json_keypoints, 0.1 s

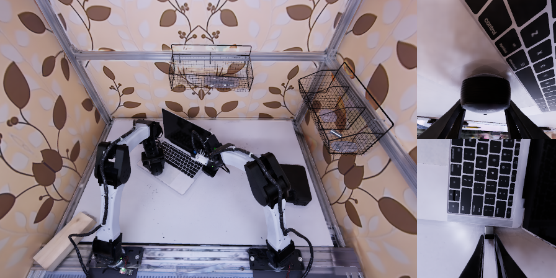R 375 -36 23, 18 34 -92, 89 -45 1, 13. L 386 214 30, -24 -5 -97, 29 -96 -2, 57. Camera -130 -58 888, 63 2 -77, 1 -100 -1
{"right": {"points": [352.9, -76.7, 133.6, 360.0, -28.4, 22.7, 389.3, -43.3, 23.0]}, "left": {"points": [414.9, 220.5, 145.9, 397.5, 177.2, 28.8, 375.1, 250.6, 30.2]}}

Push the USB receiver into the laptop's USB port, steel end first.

{"right": {"points": [353.2, -76.5, 129.8, 365.6, -32.1, 18.5, 383.4, -41.2, 18.7]}, "left": {"points": [418.1, 219.4, 135.2, 396.4, 196.0, 18.1, 386.0, 230.8, 18.7]}}
